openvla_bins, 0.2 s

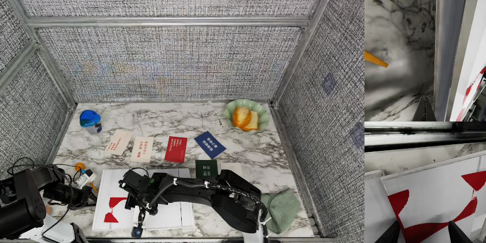R -167 322 802, -40 56 72, -91 -33 -25, 63. L -338 325 846, 64 49 59, 76 -42 -49, 0. Camera 888, 0 -64 -77

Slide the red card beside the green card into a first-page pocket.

125 128 128 127 132 123 175 128 128 128 128 128 128 0
